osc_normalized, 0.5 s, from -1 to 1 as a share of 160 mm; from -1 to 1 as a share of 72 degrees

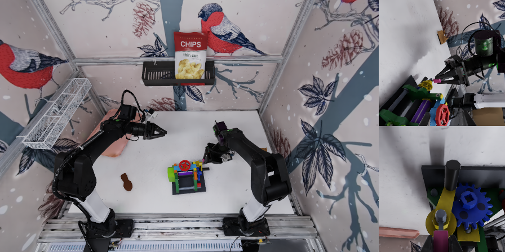R 284 -137 114, -2 51 -86, -100 -9 -3, 13. L 363 70 244, 6 -93 -37, -33 -37 87, 31. Camera -127 -58 881, 64 0 -77, -1 -100 -1

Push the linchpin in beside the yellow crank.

[0.001, 0.000, -0.057, -0.001, 0.002, -0.001, 1.00, 0.000, 0.000, 0.000, 0.000, 0.000, 0.000, 0.37]
